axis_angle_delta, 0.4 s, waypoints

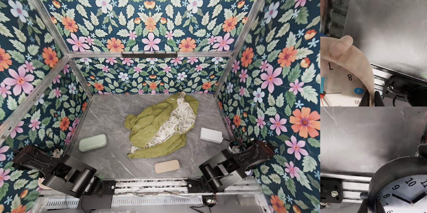R 67 -470 88, -1 -1 -100, 7 -100 1, 11. L 63 465 105, 1 1 -100, 35 -94 -1, 5. Camera -121 -42 857, 64 -2 -77, -2 -100 0

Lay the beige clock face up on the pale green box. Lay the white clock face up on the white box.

right position: 15.1 6.4 -0.6; rotation: 0.22 0.06 -0.97 3.8; gripper: 0.0
left position: 13.8 -7.0 -0.6; rotation: -0.15 0.19 0.97 3.9; gripper: 0.0
